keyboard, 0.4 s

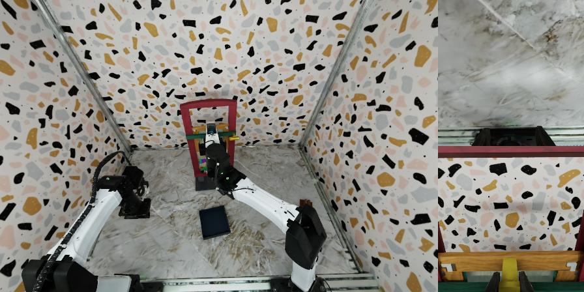R -43 469 515, -11 -7 99, 99 0 11, 17. L -327 701 273, 0 100 0, 100 0 1, 40. Camera 865, -2 73 68, 100 2 0

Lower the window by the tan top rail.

R> f10 l1 x14
